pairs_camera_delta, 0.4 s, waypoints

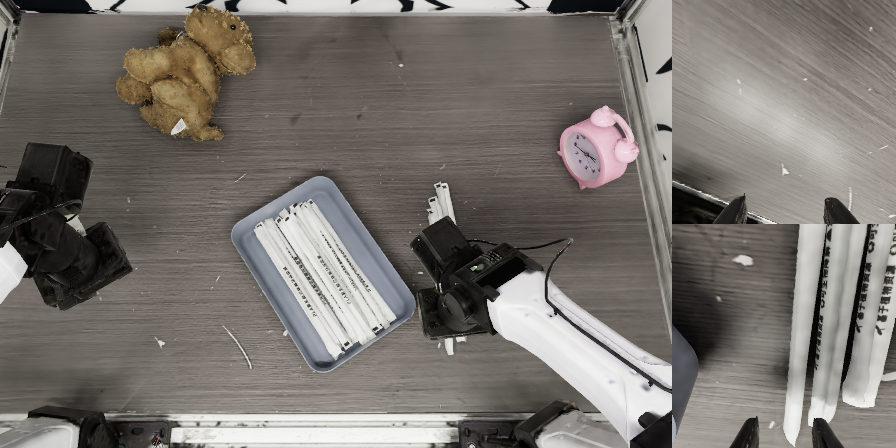R 164 143 803, 0 34 94, 99 -12 4, 27. L -312 76 735, 0 34 94, 84 -51 19, 40. Camera 843, 0 -32 -95

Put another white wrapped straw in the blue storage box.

R: position x=-2 y=+4 z=+24 rotation rx=+0.4 ry=+1.0 rz=+2.9 grip=+1 | L: position x=+0 y=+0 z=+0 rotation rx=+0.0 ry=-0.1 rz=+0.0 grip=+1
